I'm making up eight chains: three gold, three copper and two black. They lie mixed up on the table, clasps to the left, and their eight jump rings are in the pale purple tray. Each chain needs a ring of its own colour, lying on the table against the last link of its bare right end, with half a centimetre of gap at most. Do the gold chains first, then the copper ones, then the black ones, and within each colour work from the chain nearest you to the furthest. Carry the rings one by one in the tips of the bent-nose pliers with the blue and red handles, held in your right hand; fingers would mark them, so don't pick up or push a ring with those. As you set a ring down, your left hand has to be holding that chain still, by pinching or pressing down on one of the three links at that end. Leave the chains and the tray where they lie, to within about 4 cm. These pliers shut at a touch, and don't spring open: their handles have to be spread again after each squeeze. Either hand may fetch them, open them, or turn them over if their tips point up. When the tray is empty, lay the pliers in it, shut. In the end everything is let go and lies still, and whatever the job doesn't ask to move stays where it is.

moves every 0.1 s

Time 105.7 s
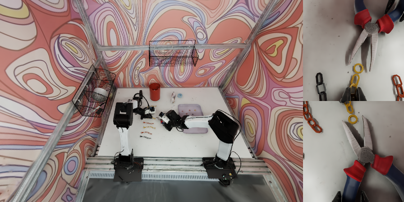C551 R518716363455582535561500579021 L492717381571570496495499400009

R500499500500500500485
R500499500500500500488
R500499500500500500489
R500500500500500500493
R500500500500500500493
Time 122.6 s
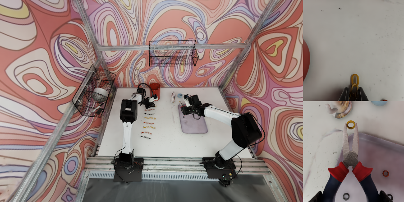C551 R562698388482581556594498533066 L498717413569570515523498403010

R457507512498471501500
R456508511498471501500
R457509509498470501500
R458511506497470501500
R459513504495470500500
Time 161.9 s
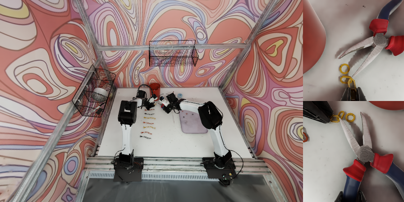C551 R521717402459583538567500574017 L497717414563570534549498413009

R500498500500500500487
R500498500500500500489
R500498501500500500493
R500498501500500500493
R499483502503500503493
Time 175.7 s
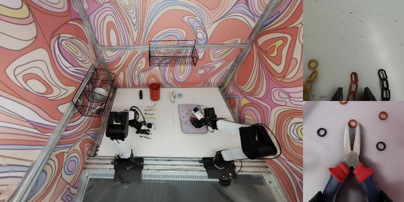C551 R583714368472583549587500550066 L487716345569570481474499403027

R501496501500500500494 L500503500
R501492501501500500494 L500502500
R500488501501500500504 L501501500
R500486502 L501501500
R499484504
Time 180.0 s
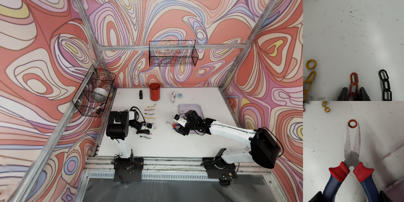C551 R541700346449581529551501586066 L487717345569570481474499403014

R463507485501489499500 L500500500500500500492
R463510484501489499500
R463513484501489499500
R467516487502490499500
R472516490502492500500
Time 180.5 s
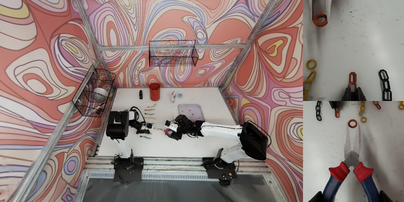C551 R526704338445582519535501594066 L487717345569570481474499403008

R477516493502493500500
R483511497502495500500
R487511499502496500500
R490511499502497501500
R491512499502497500500
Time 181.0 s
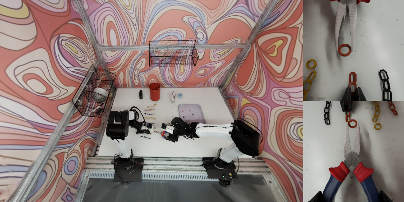C551 R520708336444581517530501595066 L487717345569570481474499403008

R493513497501497499500
R496515497501497499500
R498512497
R499513498
R501516497500498498500
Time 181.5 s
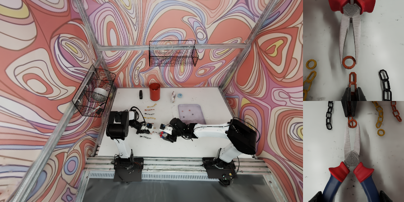C551 R518709336442579517529500596066 L487717345569570481474499403008

R503519496500498497500
R505517495499498496500
R505515495500498497500
R505513495500498497500
R506513495500498497500
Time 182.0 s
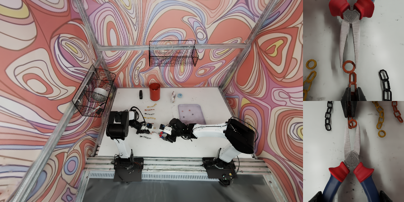C551 R517710336441579518529500596066 L487717345569570481474499403008

R506514495499498496500
R507514494499498496500
R506512495499498496500
R505508496
R502503499
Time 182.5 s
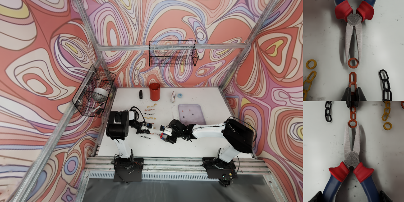C551 R518713335443581516527500596066 L487717345569570481474499403008

hold
hold
hold
R499503500
R498505500
R498505500
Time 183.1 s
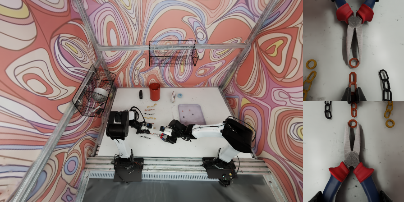C551 R518715335444581515527500596066 L487717345569570481474499403008

R497502501
R498501501
R498501501
hold
hold
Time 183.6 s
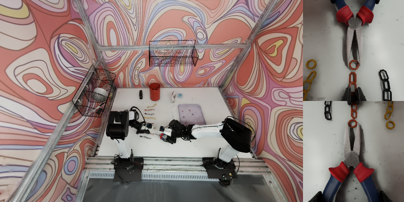C551 R518715335444581516526500596066 L487717345569570481474499403008

R500500500500501500507
R500500500
R500500500500501500514
hold
hold
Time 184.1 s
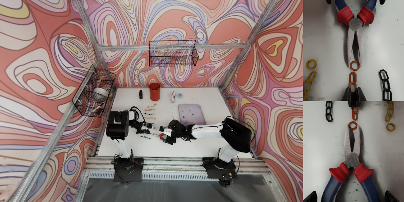C551 R517715335443581516526499597079 L487717345569570481474499403008

R502501501500501499496
R502500501500501500504
R501498501
R499485502502501503500
R497471503503501506500
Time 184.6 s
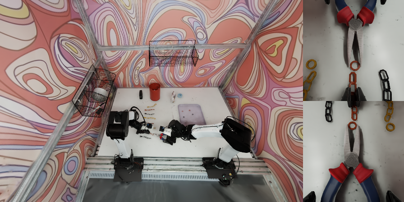C551 R517714335443581516526499596082 L487717345569570481474499403008

R497462503503501506500
R498457503503500504500
R504469500500501500500
R510482498498501496500
R518496494496502492494
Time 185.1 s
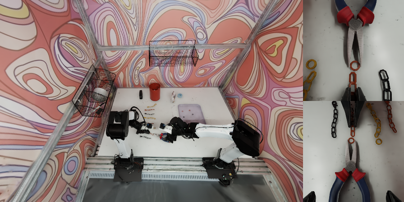C551 R517704335440578518527498596081 L487717345569570481474499403008

R520502494496502491494
R515500497497502494489
R509497500499502497489
R505496502500502500489
R503497503501502500489
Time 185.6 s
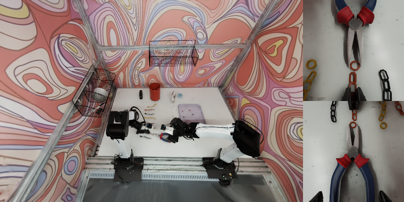C551 R521707334446583516528500596063 L487717345569570481474499403008

R503501502501501501489
R503505502501501501489
R503512502500501501489
R502514502500501500489
R501515503500501500489
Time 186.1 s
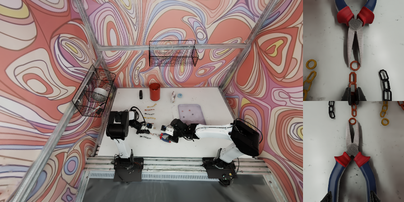C551 R521710334446583516528500596042 L487717345569570481474499403008

R501514503500501500489
R501510503500501501489
R501508503501501501489
R501509503500501501489
R502510502500501500489
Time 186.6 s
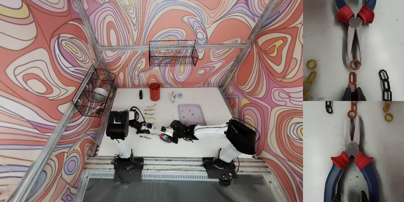C551 R521714334446582516528499596022 L487717345569570481474499403008

R502511502500501500489
R502507502500501500489
R502504502500501500491
R502502503500501500494
R502502502500501500495
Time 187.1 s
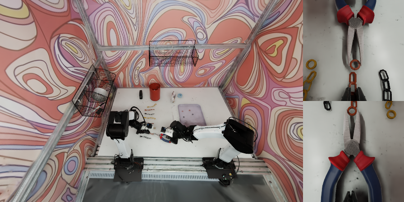C551 R521715334446582516528499596001 L487717345569570481474499403008

R503502502
R503503502
R503503501
R502502500
hold
